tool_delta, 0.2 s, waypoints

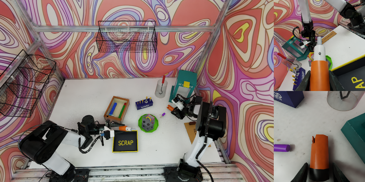R 273 858 526, -53 70 49, 70 3 71, 44. L -79 726 330, 100 5 8, 3 63 -78, 28. Camera 874, 0 77 64, 100 0 0

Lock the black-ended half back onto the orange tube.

R500502504498498499501 L500500500500500500472
